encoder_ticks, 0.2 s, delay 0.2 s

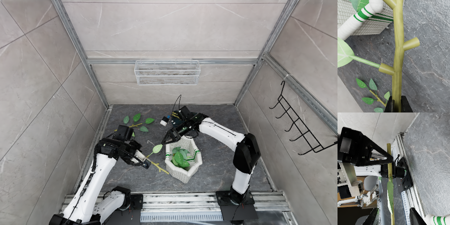R joints 39 107 92 -47 -65 11, 231 79 245, -41 83 -37, 46 -15 -87, 37. L joints -17 58 65 -76 13 111, 186 212 217, 27 -32 -91, -72 56 -41, 8. Camera -127 77 902, 65 -3 -76, -4 -100 1
2496,3266,3098,1517,1312,2176,37,1858,2712,2792,1186,2193,3306,8

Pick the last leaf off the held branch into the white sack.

2512,3258,3089,1537,1334,2214,38,1858,2711,2791,1183,2190,3308,0
